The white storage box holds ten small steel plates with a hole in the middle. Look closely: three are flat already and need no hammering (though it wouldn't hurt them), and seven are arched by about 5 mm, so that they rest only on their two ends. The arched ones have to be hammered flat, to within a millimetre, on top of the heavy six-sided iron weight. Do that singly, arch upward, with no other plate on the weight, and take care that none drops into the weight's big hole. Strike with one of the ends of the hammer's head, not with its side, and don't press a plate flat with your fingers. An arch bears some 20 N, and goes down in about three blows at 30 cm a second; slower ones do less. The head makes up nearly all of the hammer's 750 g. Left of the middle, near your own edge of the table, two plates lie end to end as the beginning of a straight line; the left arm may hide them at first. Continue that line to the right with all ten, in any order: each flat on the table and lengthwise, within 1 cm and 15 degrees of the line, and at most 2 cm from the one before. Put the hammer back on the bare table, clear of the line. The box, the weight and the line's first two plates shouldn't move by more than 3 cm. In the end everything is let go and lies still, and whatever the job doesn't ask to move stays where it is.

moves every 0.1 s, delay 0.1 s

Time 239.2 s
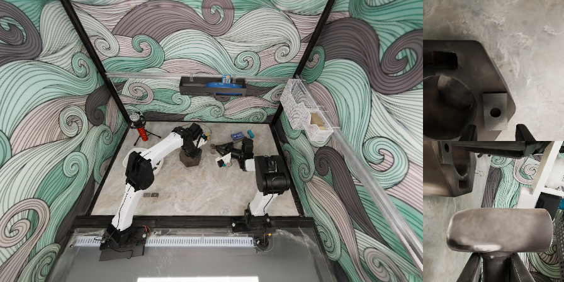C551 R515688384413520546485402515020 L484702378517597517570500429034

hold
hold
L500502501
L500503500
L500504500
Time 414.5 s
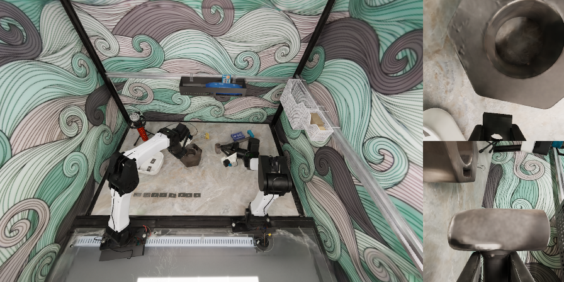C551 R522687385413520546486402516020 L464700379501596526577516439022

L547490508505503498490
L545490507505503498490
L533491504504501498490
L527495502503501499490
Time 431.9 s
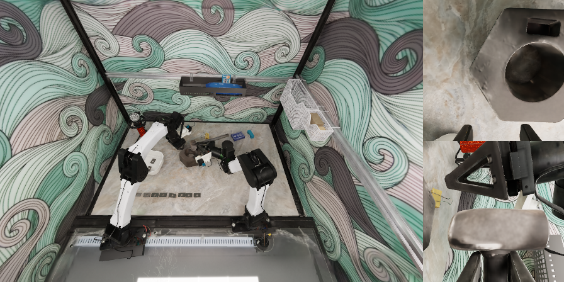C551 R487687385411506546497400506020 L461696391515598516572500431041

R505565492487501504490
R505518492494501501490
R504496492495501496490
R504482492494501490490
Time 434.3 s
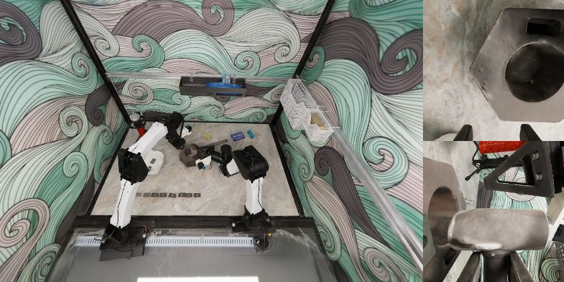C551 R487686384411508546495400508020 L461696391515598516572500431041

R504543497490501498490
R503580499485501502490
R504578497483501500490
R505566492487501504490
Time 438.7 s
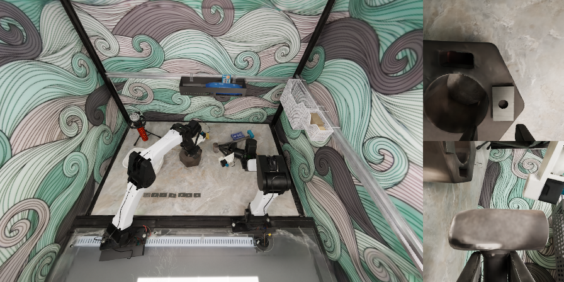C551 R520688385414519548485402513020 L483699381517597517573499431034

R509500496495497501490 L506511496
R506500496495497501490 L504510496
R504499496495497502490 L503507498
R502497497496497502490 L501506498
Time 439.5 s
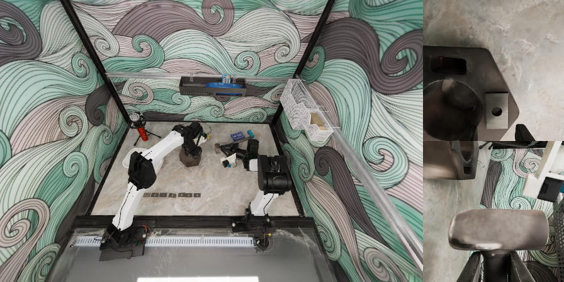C551 R522688385414519547486402514020 L484702380517597517573499432034

R501498499497499501490 L501502498
hold
R500502498
R500503499
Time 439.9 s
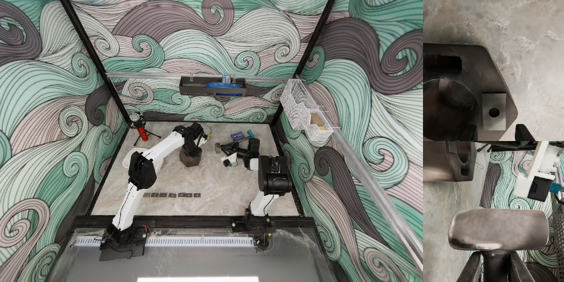C551 R522687385413519546486402515020 L484702380516597517573500432034

R500502500
hold
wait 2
L501504502501500500500
L502508504
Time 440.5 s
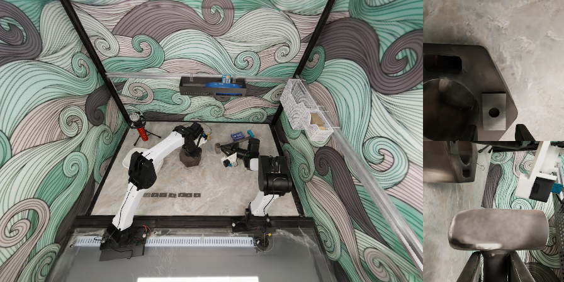C551 R522687384413520546486402516020 L484702380516597517573500432034

L502510505501499500500
L502509505
L502512503
L501515501
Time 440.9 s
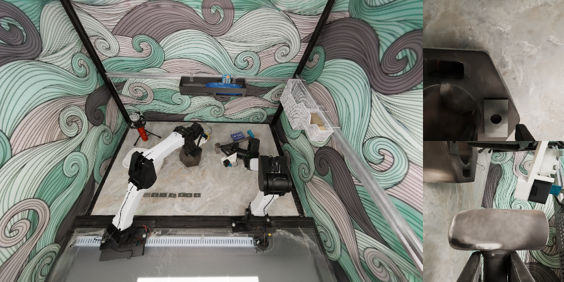C551 R522687384413520546486402516020 L485703381517597519574500432034

L500517501
L501514501
L501510501
L501507501
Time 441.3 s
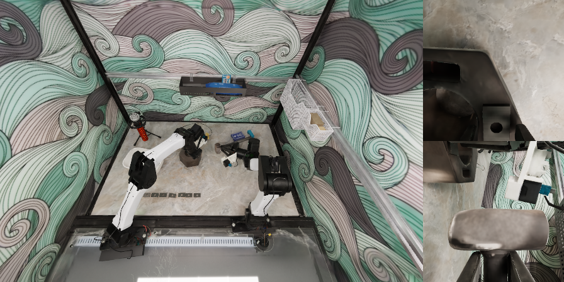C551 R522687384413520546487402516020 L485706381516597518574500432034

L500506501
L500505500
L500505500
L500505500
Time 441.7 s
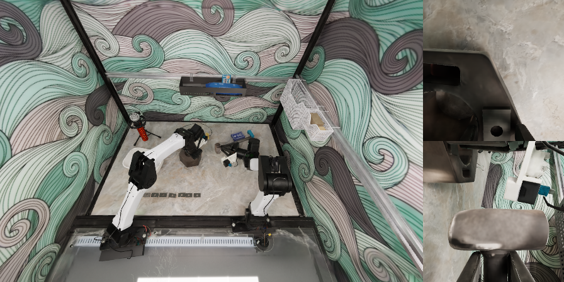C551 R522687384413520546487402516020 L485706381517597519574500432034

L500505500
L500503500
hold
hold
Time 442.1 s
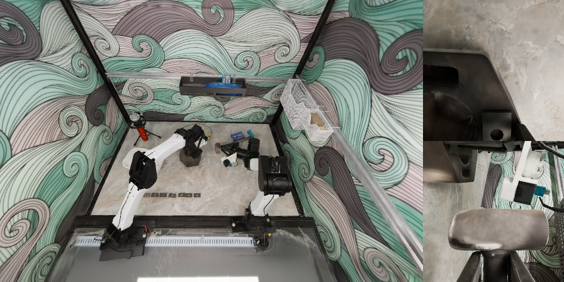C551 R522687384413519546487402516020 L485707381516597518574500432034

R508502505494505503490 L500501500500500500479
R515502510488510506490 L500501500500500500479
R521503514484514509490 L501488496500505500489
R524505516481518510490 L502475491500510500492
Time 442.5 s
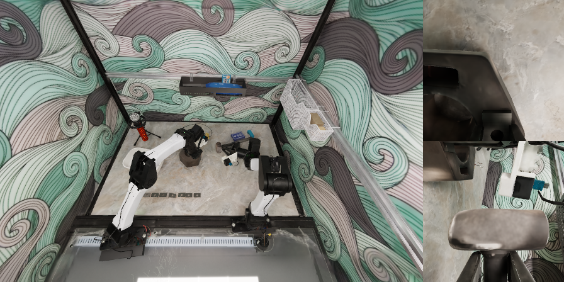C551 R525687386415519549492403523020 L485707381516597518574500432022

R523506515480519511490 L505477478500514500492
R521509514478519511490 L510481469501518499492
R520511512478519511490 L513486459501520498490
R520512511478520511490 L517483456501522497490
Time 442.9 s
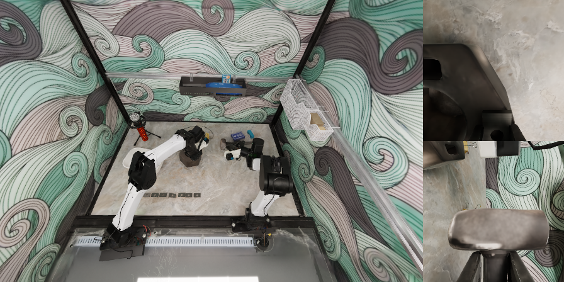C551 R531687391422520559507409540020 L486707375515598515565502424022

R519513510477520511490 L519485456501522496490
R519514509477521511490 L519487459501521495490
R518514507477521511490 L518485462503521495490
R517513507478521511490 L518480466504520493490
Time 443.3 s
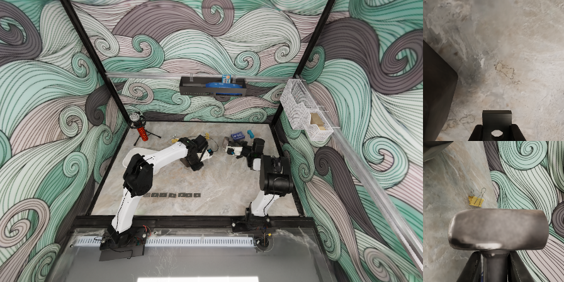C551 R536689394430525567525421556020 L489711359514599507549499413022

R516512505479521511490 L520477466505520492490
R515511504479521511490 L520478465505520492490
R513509503480521510490 L520481465504521492490
R512508503481521510490 L519482464503521493490
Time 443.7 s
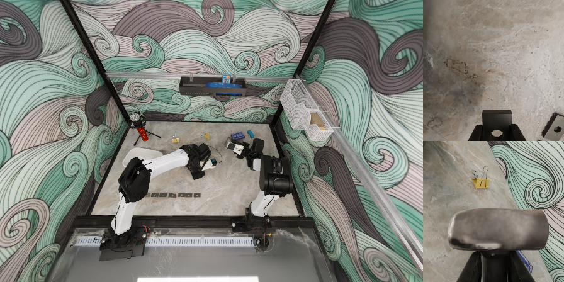C551 R540694396441534573544438565020 L493712347516599505532500405022

R510508503482521510490 L519483464503520493490
R508507503482520510490 L519483463503520493490
R507506503483520510490 L518486464502521493490
R507504504484520509490 L518489465502522492490
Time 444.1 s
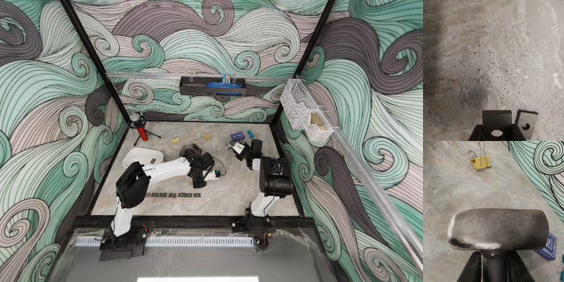C551 R542700395450545574562459567020 L496714334517598502514499401022

R507501506485520509490 L515500474502516492490
R506499508486520509490 L512509481502511493490
R506497510487520509490 L511509492502506493490
R506497511487520508490 L512507499502504492490
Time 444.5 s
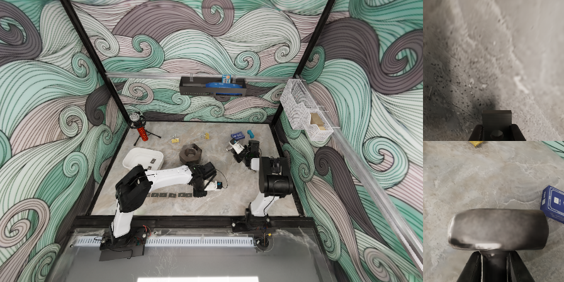C551 R543706394459557571577480561020 L497720326518598499502499400022

R505500510487520508490 L512505502502503492490
R505504509486520508490 L509506501501503494490
R504509507485520508490 L507506500500503495490
R504513507483520508490 L507505500499503496490
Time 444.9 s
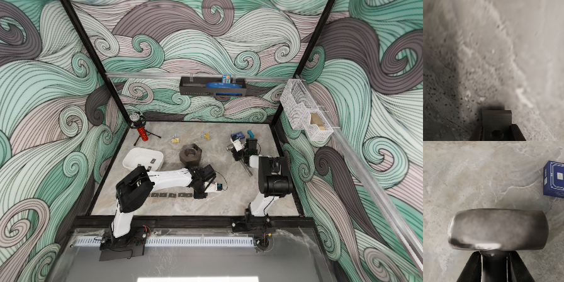C551 R544707395465564568588497547020 L499723327521598501502501400022

R504517506483520508490 L506502499499503497490
R504518505482520508490 L505498499499503497490
R504520504488515505490 L505496499499503497490
R503519504494509502490 L505496499499503497490
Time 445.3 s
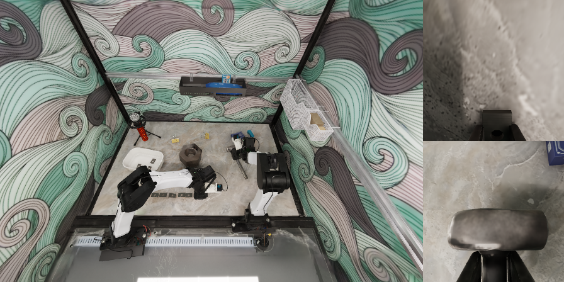C551 R544713395470573561594514530020 L499725327521598501501501400022

R503515505499505499490 L505496498499503497490
R502512506502502497490 L505496499499503497490
R502509507504501497490 L505496499499502497490
R501508507505500496490 L505496499499502497490
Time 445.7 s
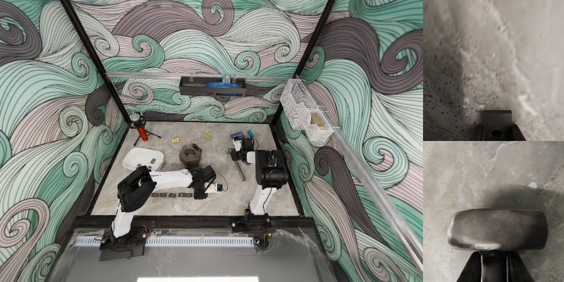C551 R545718395471575559595517525020 L499725327522598501501501400022

R501510505504500496490 L504496499499502497490
R501511503503500496490 L502497499
R502511501502500496490 L501497499
R502511501502500496490 L500498500
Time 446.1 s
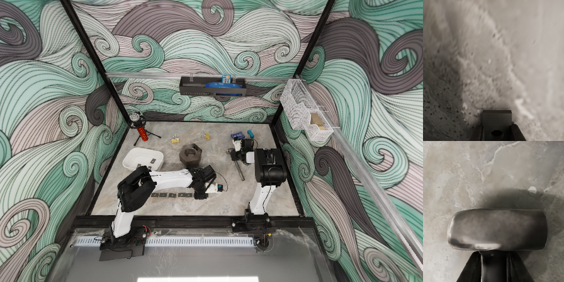C551 R544720396471575559595517525020 L501724327524597500499500400022

R502511501503500496490 L500498500
R502508501503500496490 L499498500
R502507500502500496490 L499498500
R502507498501500496490 L499498500
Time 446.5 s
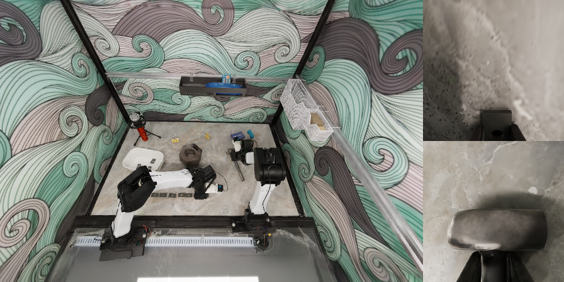C551 R544721397471574560595517526020 L501725326524597499499500400022

R502507498501500496490 L500498500
R502507498501500496490 L500498500
R502507498501500496490 L500498501
R502507498501500496490 L500498501
R502507498500500497490 L500498501
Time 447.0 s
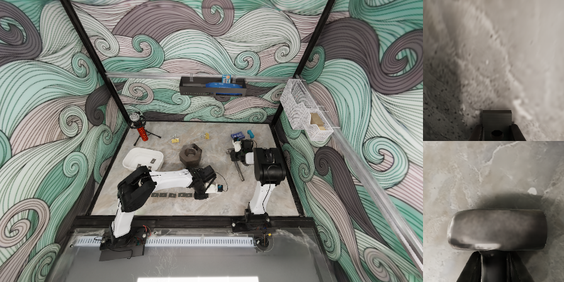C551 R544721397472573562595515526020 L500725326524597499499500400022

R502506498 L500498500
R502506497 L500498500
R501506497 L500498500
R501505497 L500498501
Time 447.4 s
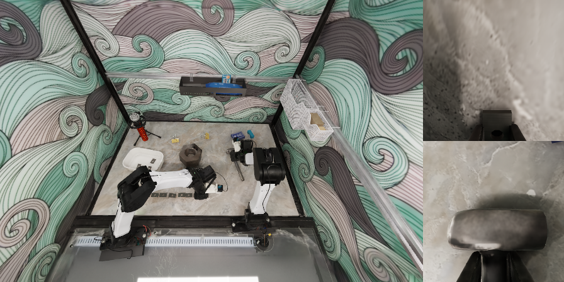C551 R545721398473573563596513526020 L500725326524597499499500400022

R501505496 L500498501
R501505496 L500498500
R501505496
R501505496
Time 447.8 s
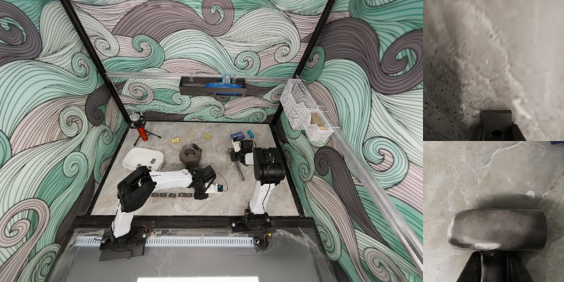C551 R545722398473573563596513526020 L500724326524597500499500400022

R501505496
R501505496
R501505496
R501504496
R501504496
R500504496
R500504496
R500504496
R501504496
R500504496498500500526 L500500501500500501514
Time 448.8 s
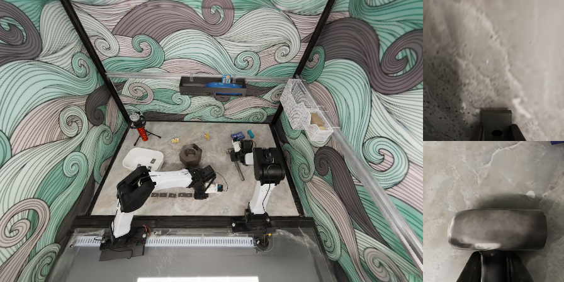C551 R545722398473573563596513526020 L500724326524597500499500400022

R500504496498500500526 L500500501500500501514
R500504496498500500522 L500500501500500500511
R501504496
R500504497
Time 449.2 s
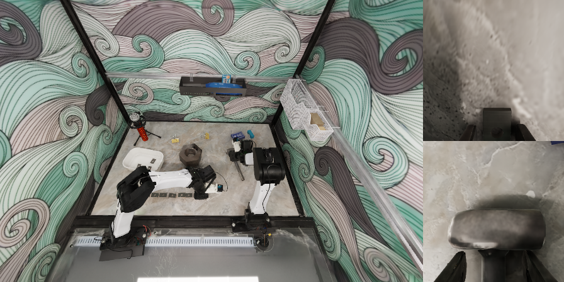C551 R545722397473573563596513526044 L500724326524597500499500400034

R500503497
R501493496 L497483502500499500500
R502483494 L493467504500497501500
R502468492 L486463508500493500500
R502451494 L480466513500490500500
R502447496 L475479513499488501500
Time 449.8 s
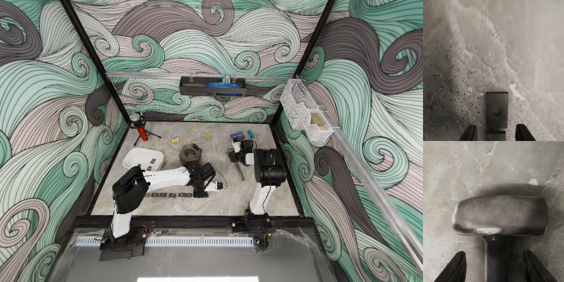C551 R545718394473575560596514526044 L499714328526597502502501400034

R503446497 L472489511498488503500
R505448495 L471494509498488504500
R505448492 L471494508498488504500
R504461494 L466490511498486503500
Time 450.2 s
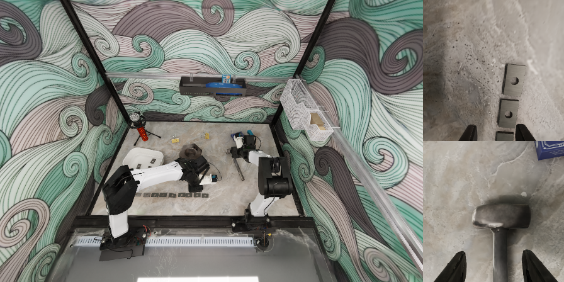C551 R546704393474574562596513525044 L491710332524597503513500401034

R501474496 L463487513498484503500
R500487497 L459486514497482503500
R500489499 L458487514497482504500
R500487502 L457492513496482504495
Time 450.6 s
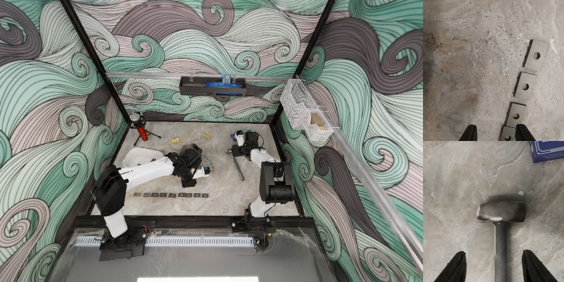C551 R546701391474576560596514525044 L481703338523597506529499404034

R500486503503499501500 L456496512496482504495
R500485504504499500500 L455500513496482504500
R500486504504499500500 L456502513497482504500
R500490503 L456504513497483504500
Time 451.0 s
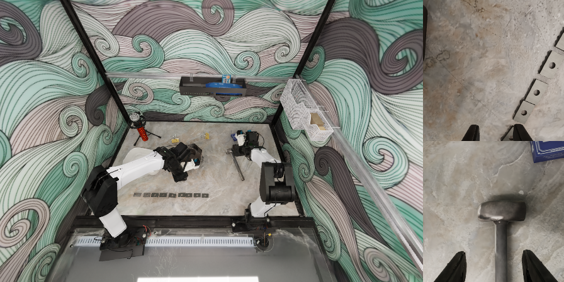C551 R546698392473574561596513526044 L468701344520598509546498411030

R500496502 L457505513497483504500
L457504514497483503500
R500502500 L457504515497483503500
L457504514497483503500
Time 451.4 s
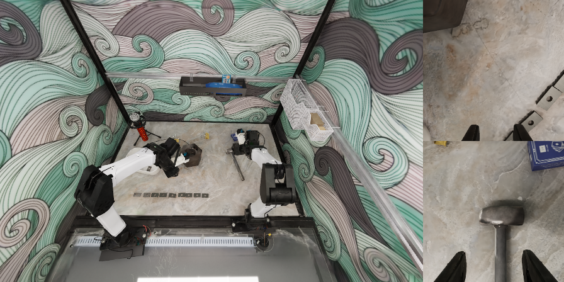C551 R546697392473574562595513527044 L455701350517598510561498421030

L458504513497483503500
L458504513497483503500
L459504514497483503500
L459503515497483503500
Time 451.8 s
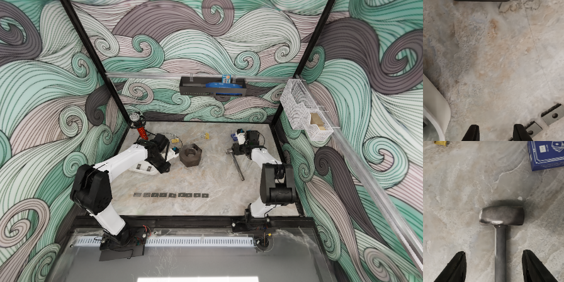C551 R546697392473574562595513527044 L442701355513599511574498433030

L459503516497483503500
L460503518498483503500
L460506518497483503500
L460508518496483503500
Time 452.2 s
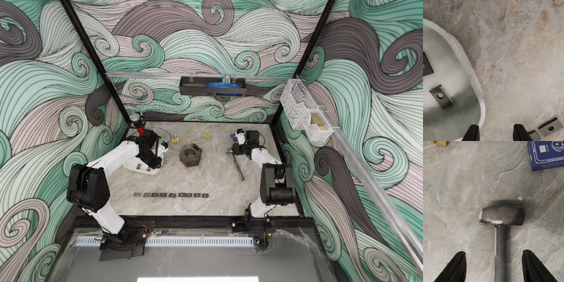C551 R546697392473574562595513527044 L429699361510599514584499446030

L459509518495483503500
L460512517495482502500
L460515516495482502500
L471526510495482502500
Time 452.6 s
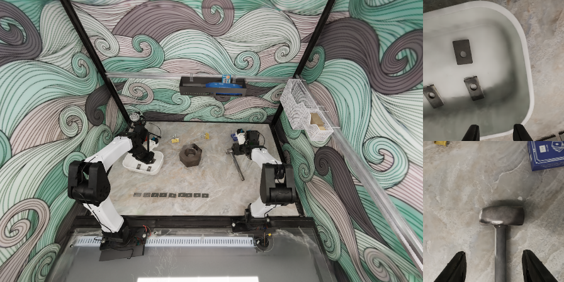C551 R546697392473574562595513527044 L416700367506599513593499462030

L482532506495483502500
L490534504496485502500
L494528502497489502500
L496527501497492502500
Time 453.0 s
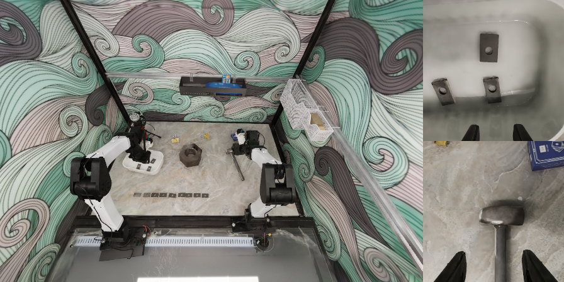C551 R546697392473574562595513527044 L412706368504599511597499476030

L497525500498494502500
L497527499497495501500
L497527498497496501500
L498526498497496501500
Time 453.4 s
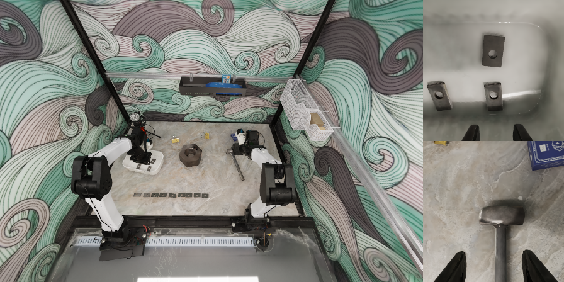C551 R546697392473574562595513527045 L412710369503599512598499479030

L498524498497496501500
L498524498497496501500
L497523498497497502500
L498521497496497502500
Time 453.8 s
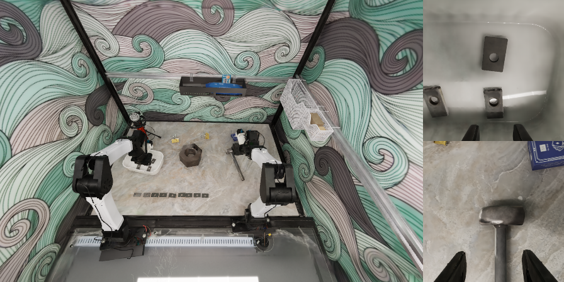C551 R546697392473574562595513527045 L412713369503599512598499481030

L498518497496498501500
L498516497496498501500
L498514497497498501500
L498514497497498501500
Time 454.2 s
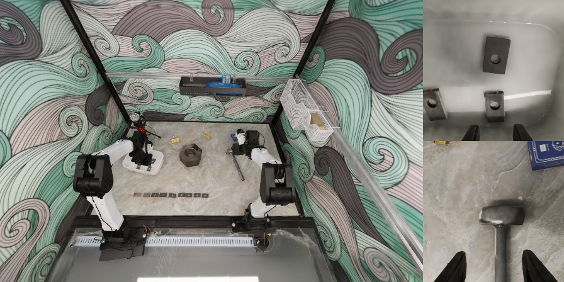C551 R546697392473574562595513527045 L412714369502599512598500482030

L498514497497498501500
L498513496496499501500
L499509496
L499503498
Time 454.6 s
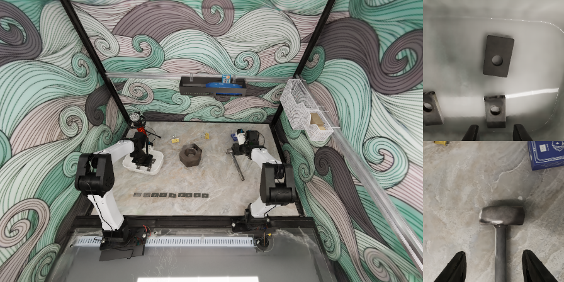C551 R546697392473574562595513527045 L411717369502600509599500483030

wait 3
L500505500
L500510500501499500500
L500513499
L500514500
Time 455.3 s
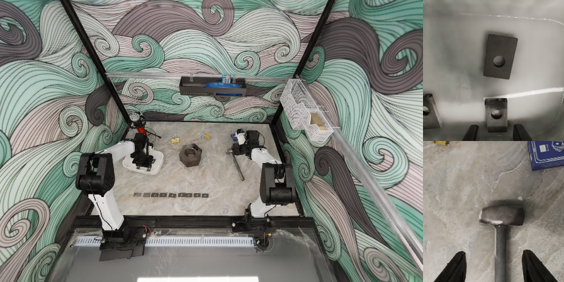C551 R546697392473574562595513527045 L411719368501600509599500484030

L500510502
L500509503
L500509503
L500510502
